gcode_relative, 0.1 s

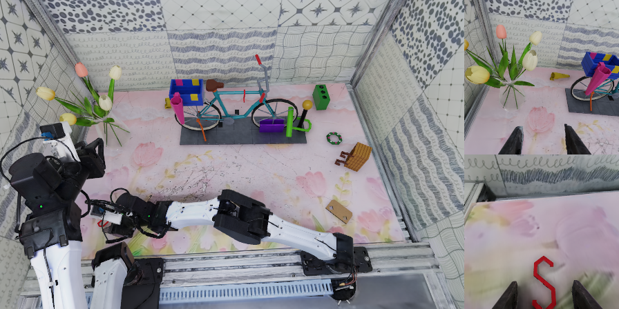R 153 392 18, 8 88 -47, 100 -9 0, 47. L 257 335 311, 95 -3 -30, 1 -99 12, 36. Camera -117 2 858, 51 -2 -86, -5 -100 -1

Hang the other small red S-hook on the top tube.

T2 G91 G1 X0.0 Y0.0 Z0.0 A0.0 B0.0 C0.0 S37.4
